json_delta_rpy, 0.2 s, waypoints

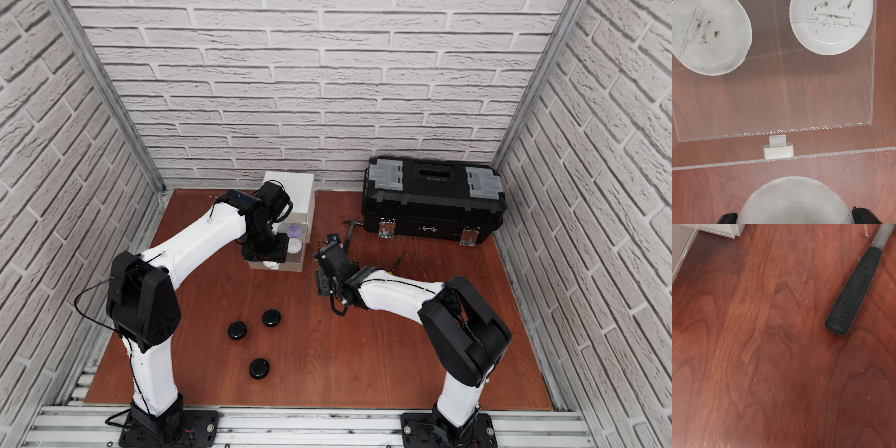R 357 -54 76, 61 16 -78, 24 -97 -1, 61. L 369 112 138, 16 -7 -99, -11 -99 5, 50. Camera -116 -48 884, 63 -1 -78, 1 -100 1

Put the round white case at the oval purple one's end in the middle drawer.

{"right": {"position": {"x": 5.5, "y": -1.2, "z": 17.7}, "rotation": {"roll": 1.7, "pitch": -2.8, "yaw": -0.8}, "grip": 0.68}, "left": {"position": {"x": 25.8, "y": -4.5, "z": 1.1}, "rotation": {"roll": -0.9, "pitch": -1.4, "yaw": -2.2}, "grip": 0.44}}
